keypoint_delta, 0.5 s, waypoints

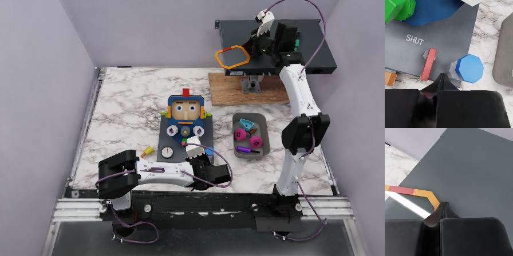R 220 621 742, -55 27 79, 82 0 57, 0. L 46 862 351, -3 51 86, 91 -35 24, 0. Camera 956, 0 87 49, 100 -1 0

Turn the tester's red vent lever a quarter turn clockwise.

R500504501498502498498502498 L480523493499502498498501498
